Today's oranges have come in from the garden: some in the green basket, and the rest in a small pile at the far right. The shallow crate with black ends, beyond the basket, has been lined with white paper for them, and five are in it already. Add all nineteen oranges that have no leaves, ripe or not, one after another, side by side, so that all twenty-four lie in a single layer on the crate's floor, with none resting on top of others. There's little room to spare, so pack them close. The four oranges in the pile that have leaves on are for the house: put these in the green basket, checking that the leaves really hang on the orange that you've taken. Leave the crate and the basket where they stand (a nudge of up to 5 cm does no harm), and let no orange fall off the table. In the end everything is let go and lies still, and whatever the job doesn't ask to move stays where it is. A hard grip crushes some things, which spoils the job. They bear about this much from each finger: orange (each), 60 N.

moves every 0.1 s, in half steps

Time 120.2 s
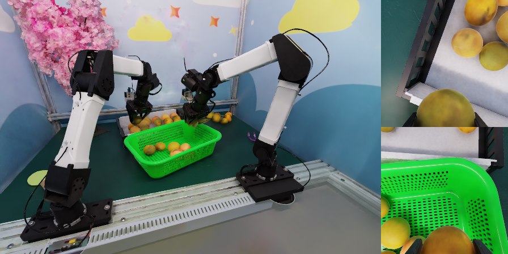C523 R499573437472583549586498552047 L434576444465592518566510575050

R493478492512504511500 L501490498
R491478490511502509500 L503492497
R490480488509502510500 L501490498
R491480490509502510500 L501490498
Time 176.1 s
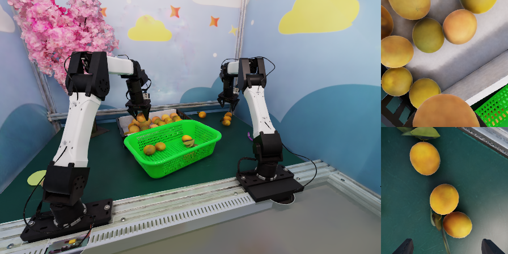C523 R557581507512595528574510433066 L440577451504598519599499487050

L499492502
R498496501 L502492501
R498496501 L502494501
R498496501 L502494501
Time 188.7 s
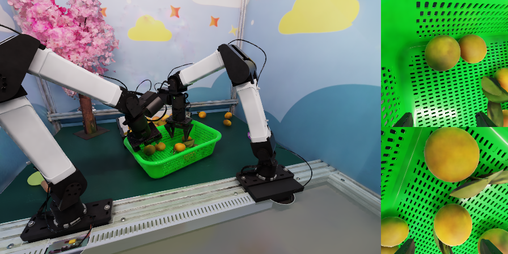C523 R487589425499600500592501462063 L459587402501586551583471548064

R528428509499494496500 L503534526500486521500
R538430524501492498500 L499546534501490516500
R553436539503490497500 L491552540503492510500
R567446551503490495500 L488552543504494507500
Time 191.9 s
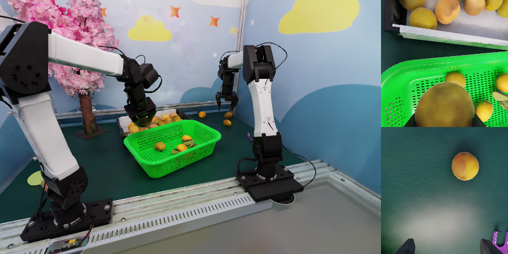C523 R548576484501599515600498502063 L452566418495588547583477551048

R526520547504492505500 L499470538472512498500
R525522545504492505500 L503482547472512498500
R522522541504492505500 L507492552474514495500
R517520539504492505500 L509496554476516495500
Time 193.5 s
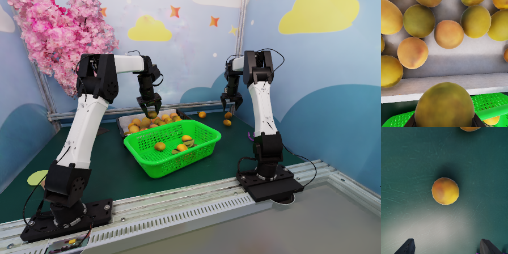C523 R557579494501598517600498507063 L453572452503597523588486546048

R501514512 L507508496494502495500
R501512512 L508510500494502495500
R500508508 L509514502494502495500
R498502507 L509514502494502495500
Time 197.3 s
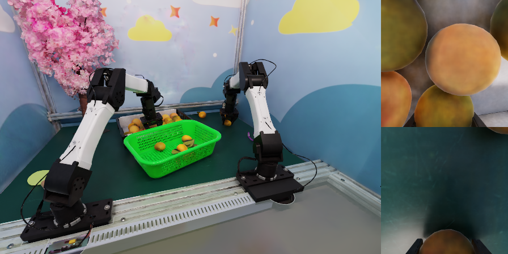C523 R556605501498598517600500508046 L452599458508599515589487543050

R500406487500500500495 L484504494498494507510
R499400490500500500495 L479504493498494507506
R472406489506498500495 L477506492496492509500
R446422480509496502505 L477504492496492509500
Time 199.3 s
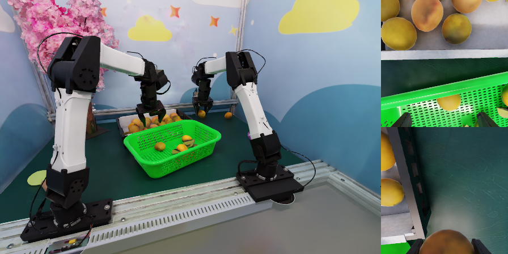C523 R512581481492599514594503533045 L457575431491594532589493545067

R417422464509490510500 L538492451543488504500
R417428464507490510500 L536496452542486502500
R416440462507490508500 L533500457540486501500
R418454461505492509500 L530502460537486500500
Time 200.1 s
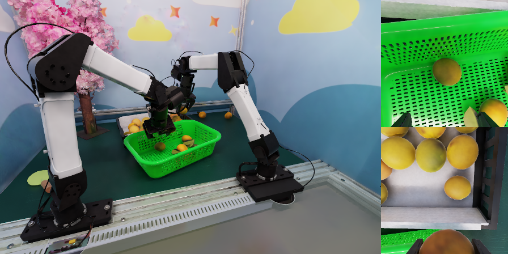C523 R488574471486598517589505545045 L467582415484585551588489547067

R463500488 L503486495517492495500
R467498493502500506500 L503486495515494496500
R467500495504500505500 L502488493513496496500
R468500497504500505500 L502488493512498497500
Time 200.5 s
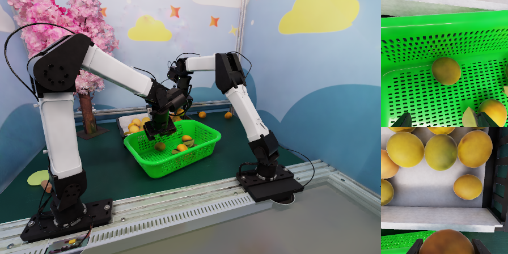C523 R484576468486598516589506546045 L467583414483583553587487548067

R470498498504500505500 L502486493512498497500
R473498500504500505500 L500486494512498497500
R475498499504500505500 L500486494512498497500
R473498500504500505500 L500488494512498497500
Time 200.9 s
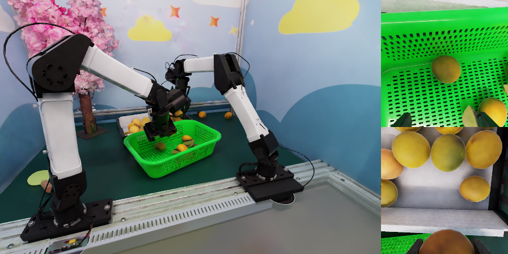C523 R482577468485598516588506546045 L468583413483582554587486548067

R477496500504500505500 L501486496510498497500
R482496501 L499486496510498497500
R484494503 L499484496510498497500
R487492504 L499484498510498497500
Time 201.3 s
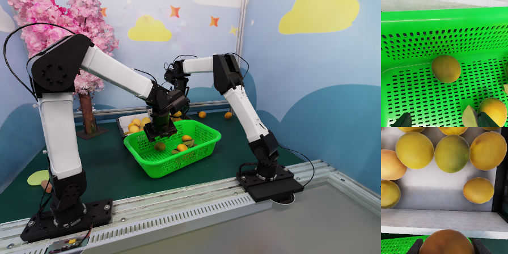C523 R481578467485597516588506547045 L468583413483582555586486548067

R488492501 L499486496508498498500
R488492501 L499486498508500498500
R488492503 L498492501
R490492503
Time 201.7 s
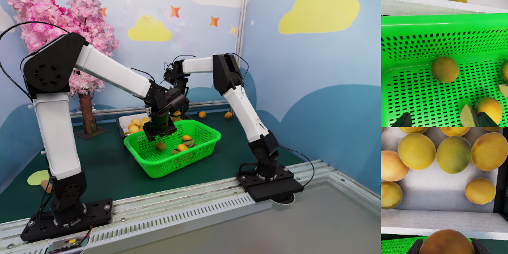C523 R480577467484597516588507547045 L468582413483580557586483548067

R495492504
R497494503
R499496502
R498496501
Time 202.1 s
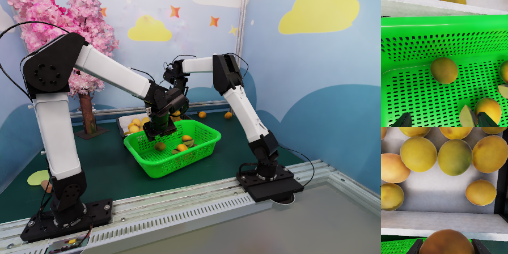C523 R479577468483597517588507546045 L468581413484580558586483548067

hold
hold
hold
R486522508 L504522520493490504500
R468544520497500497500 L505542540487478506500
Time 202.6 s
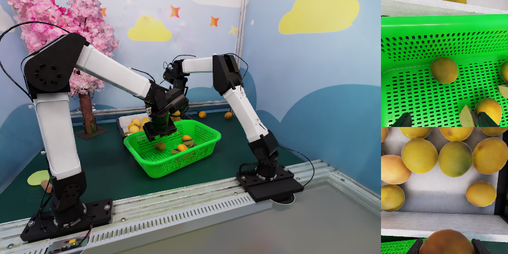C523 R478577469483597518588507546045 L468582414483580557585484549067

R461568524494500495500 L501562554482470509500
R466586518492500494500 L488572553482466509500
R488586501489500491500 L473570543486474508500
R496570499492500494500 L469566538491484505500
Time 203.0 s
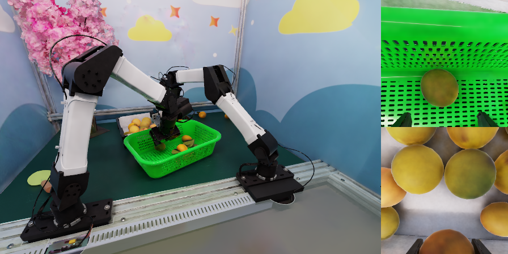C523 R473591471486598514588506546045 L468593422472583548579491561067

R497558503 L473556531494492502500
R497556503 L484550530
R502560499 L490544522
R502554499 L493542512
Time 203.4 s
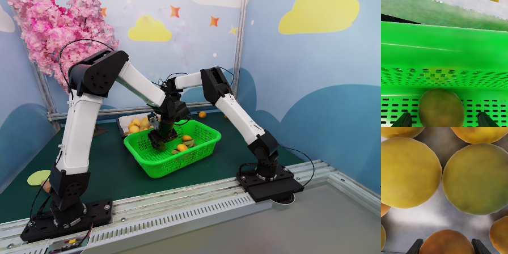C523 R472599472486598514588506546045 L465598426471583548576490564067

R501538502 L493536506494502502500
R500532500 L494530502494502502500
R516524504 L495526497492500502495
R531518506 L495524497492500502495
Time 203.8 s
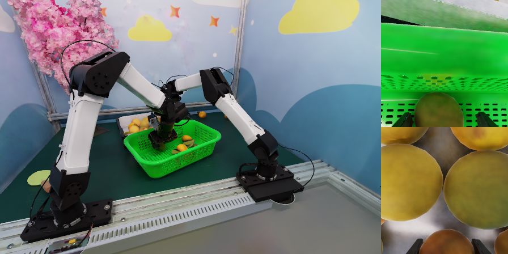C523 R471601473485598515588507546045 L465599427471583548577489563064

R543514511 L494524495492500502490
R548508513 L494524495492500502490
R552496522 L495520497492500502490
R560492526 L499514498494500502490
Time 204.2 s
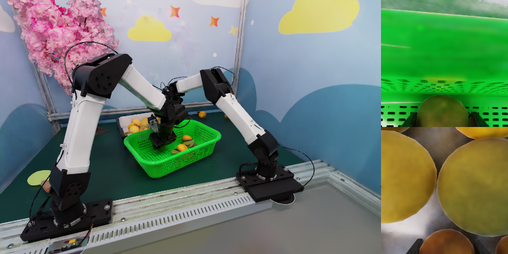C523 R473603473483598512588510547045 L464602427470583546577492564051

R562494526502502493500 L503488495498500501490
R557496523502502491500 L505464490499502498490
R536496510504502491500 L508436485499502498490
R518498499504502491500 L509406481499500498490
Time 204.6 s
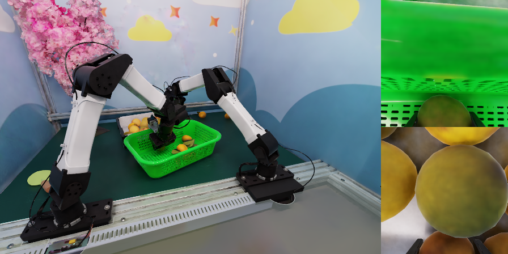C523 R476603475482598512588510547045 L463601426469584544577495564047

R515498496502502491500 L509402487503500497495
R515498496502502491514 L515388487502508493495
R521498500502502491509 L513386482498516492495
R521498500502502491505 L512388476493522492505
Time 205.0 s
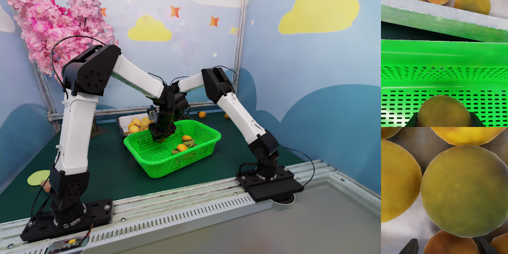C523 R475603475483598513587509548055 L465589424472586544579494561046

R523496500500504492500 L511382486493532490500
R520496496498502494500 L507380496491538490500
R518496497 L504396501491536490500
R519480494 L497406520491538490500
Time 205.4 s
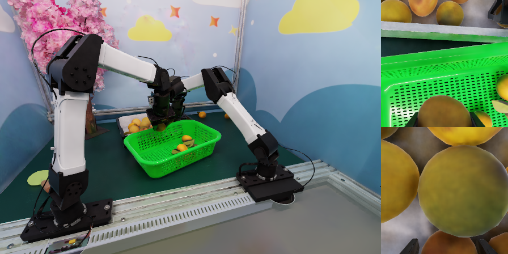C523 R475603475484598514588508548055 L466575425483589542587494548046

R521466494 L494414531491544490500
R522438491 L493424548492548488500
R523408493 L494436558494550487500
R518410499 L502462541495540491500
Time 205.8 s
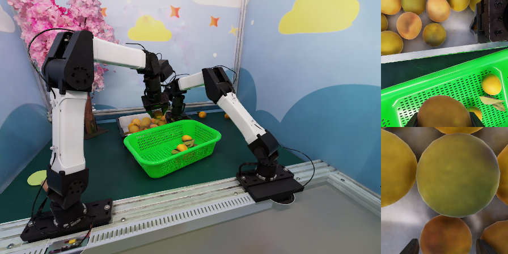C523 R477599473487598512588506547055 L463564434496591542594489532046

R528400509509504502500 L505484538493540492500
R540400516511506503500 L506490542493542492500
R538418516509506502500 L507482540497536490500
R547426532514506504500 L502480549503536489500
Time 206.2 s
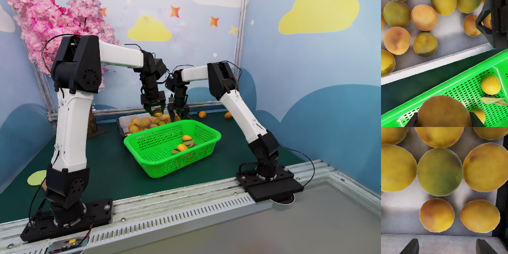C523 R481588475486598516589505545055 L461565440505593537598487518046

R553436545516506504500 L502484549503538489500
R562446557520506505513 L504490557504538486500
R567452566522506504513 L503496560504538486500
R566462570524506505507 L505500553507536488500
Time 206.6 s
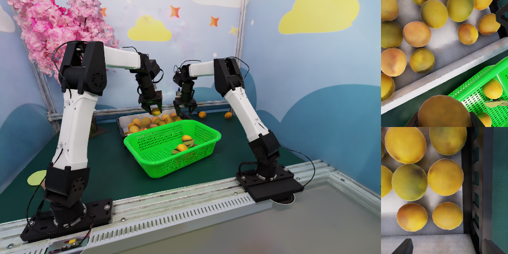C523 R491582483487596523592503540067 L459568449515593534599483503046

R561466574527506507500 L508498550509534487500
R557470575529504508500 L513498544509532487500
R556470578531504508500 L513496546511528486500
R555468582532504509500 L512498542511526488500
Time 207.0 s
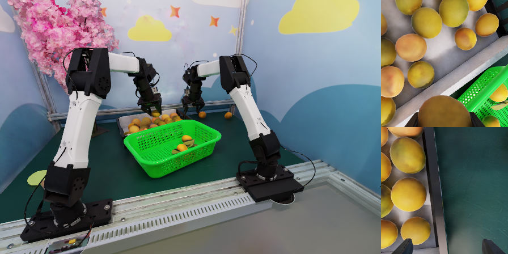C523 R501582493487594533594501535067 L457572455522593531597480491046

R554468584534504511500 L511498538511522488500
R554472584534504511500 L513496536513520488500
R553474582534504509500 L513492538513516488500
R552476585534504509500 L514490535514514490500
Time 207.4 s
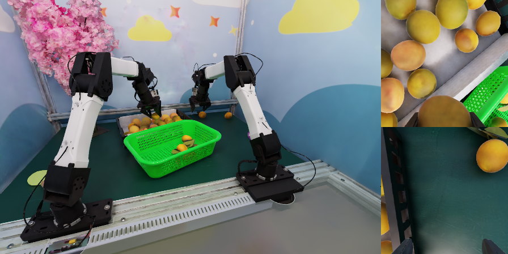C523 R511583504486589543595500530067 L457576457527592529596477484046

R546476580532502509500 L516488533514512490500
R532478561526500509500 L516484527514510490500
R526486553523498508500 L514480525514508492500
R519496544519498507500 L513480523512506492500
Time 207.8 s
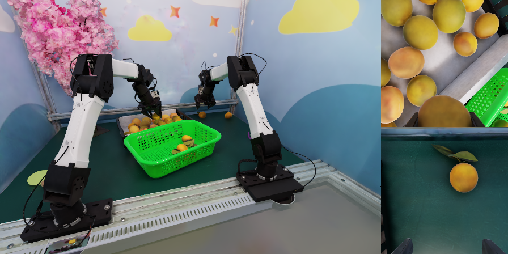C523 R518582513486584553596499527067 L457577459529591529595476480046

R518502541516496506500 L512482521510504493500
R517504539514496506500 L512484519510504493500
R513508530510496505500 L512482519510504493500
R509516524507496504500 L512480519510504493500
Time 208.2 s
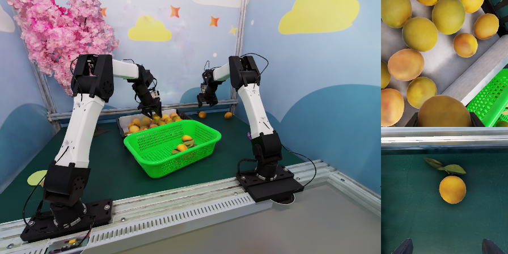C523 R522580518485580558597500526067 L457578460529591529595476479046

R506522519505496503500 L511480518510504493500
R506528519 L511482518510502493500
R509530518 L509482516508502493500
R511530518503496503500 L506486513507502496500
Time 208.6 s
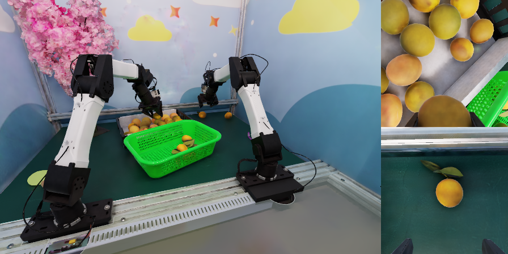C523 R523582520485580558597499526067 L458576461532589531594474477046

R510524520505496503500 L504488507
R505518517505496503500 L502494506
R500518513
R496518507
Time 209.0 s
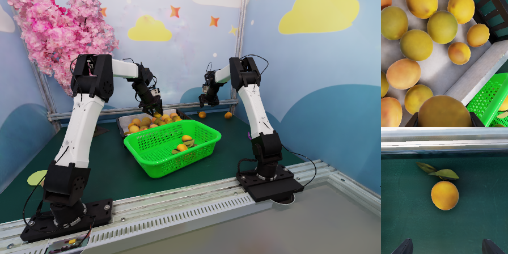C523 R524582521485579560597499525067 L459575462533588533594474476046

R496518507
R498518507
R499518504
R501514502
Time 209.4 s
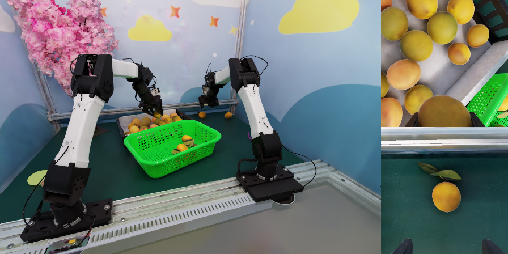C523 R524584522483578560596500527067 L459575462533588533594474476046

R501506502
hold
hold
hold
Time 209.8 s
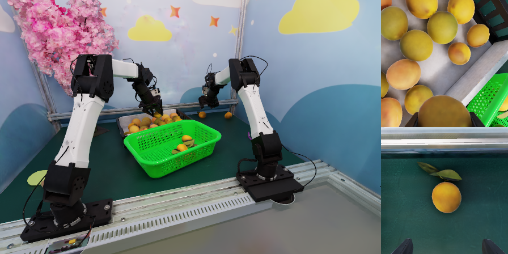C523 R524585522483578560596500528067 L459575462533588533594474476046

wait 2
R496522516 L516518512496502501500
R491544534 L533538528492506502500
R487558548 L541562534488510503500
R486554552 L542580521485514504500
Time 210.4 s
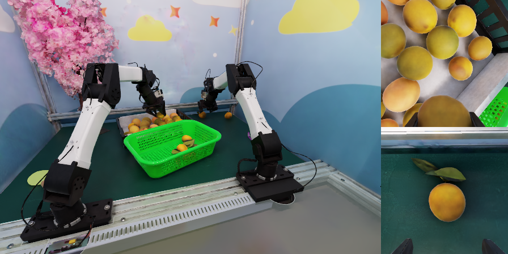C523 R523595526483580558596500528067 L462580470533589532593474475046

R485540554 L533580499482514503500
R484526561507500502500 L522566489484512503500
R485516554507500502500 L513554486490508501500
R490518538 L509550489496504499500
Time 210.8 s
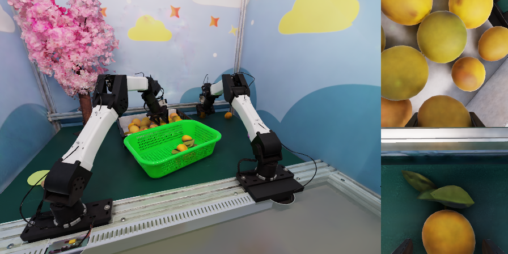C523 R520602535483578560596500528067 L464592470533591525592474472046

R495516520 L510550491
R498510513 L510548491
R500502508 L511522501
R499496504 L511510503
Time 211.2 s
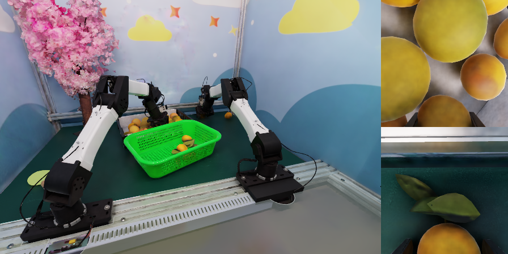C523 R519605537483578560596500528067 L464599469533591523592473472046

R501492502498502501495 L497500503
R501492502500502500495 L484498503
R500492500500500500490 L474496503
R502494499500500500490 L466494506
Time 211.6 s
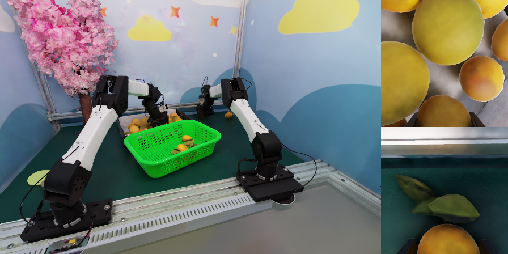C523 R519605537483578560596500528057 L464599470535591523591472470046

R502494499500502500490 L466496506
R502494499500500500490 L468500505
R503476495500500500490 L487508498
R504460491500500500490 L504510491497498505500
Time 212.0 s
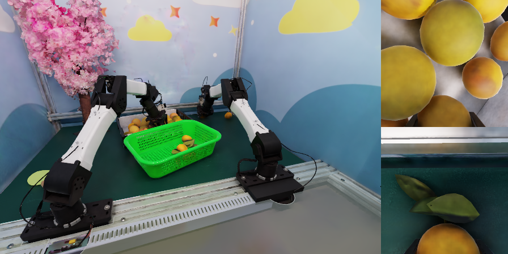C523 R519605537483578560596500528048 L463598471537590524591471469046

R506432484500500500490 L502510491497498505514
R508404477500500500490 L500512492497498505510
R506398477500500500495 L492512494497496505506
R505380476504496501495 L486510496496494507500
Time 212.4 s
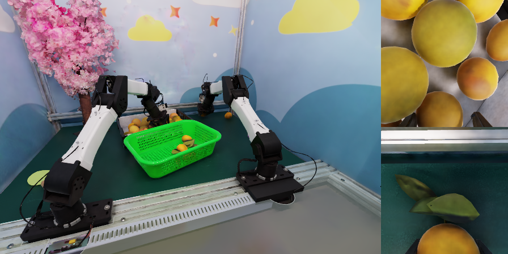C523 R520600534484581557596500528047 L464598470537590524590471468057

R506374469504492501495 L488510493495494506500
R506380465504490501505 L488508493495494506500
R506384455504486499500 L483494492495496506500
R505392446501484498500 L481480491497496505500
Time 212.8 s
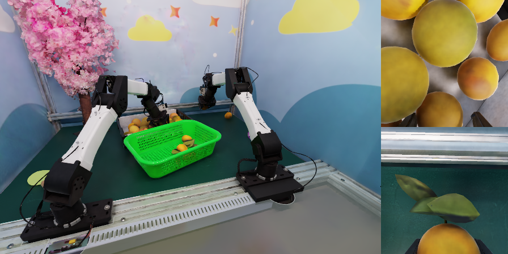C523 R521586529482581556595500532047 L464598470537590524591472468057

R502400435499480498500 L471450487497496505500
R498404428499478498500 L463422486497496503500
R496410420499476498500 L446410486498486509500
R491412419500476500500 L436410487500478513500
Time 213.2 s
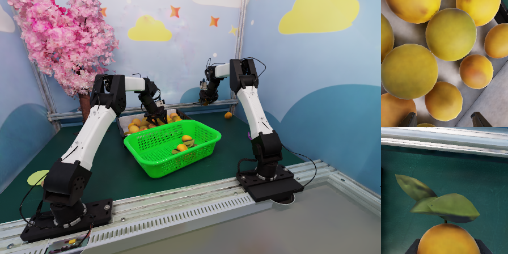C523 R522576519478583551592500540047 L461591470535590524592472471057

R486418417502474499500 L429430479499472519500
R483422413502474499500 L418436482500464523500
R482430407500472500500 L409444487501458525500
R475434405500470500500 L413454488499458525500
